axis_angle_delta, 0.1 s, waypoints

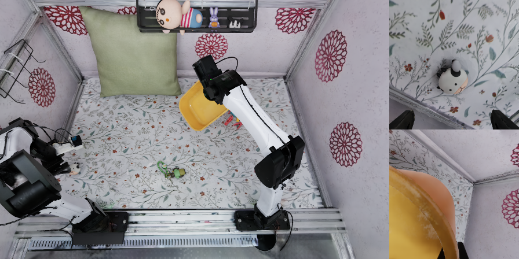R 433 -174 301, 69 -40 -60, 20 -69 69, 4. L 214 468 93, 4 -9 -100, -83 -56 1, 80. Camera -108 -36 890, 51 -2 -86, -1 -100 1

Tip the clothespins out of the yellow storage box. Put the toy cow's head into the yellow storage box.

right position: -3.7 4.0 -8.6; rotation: 0.75 0.58 -0.31 24.8; gripper: 0.0
left position: 0.1 0.1 0.1; rotation: 0.70 -0.18 -0.69 0.4; gripper: 8.0
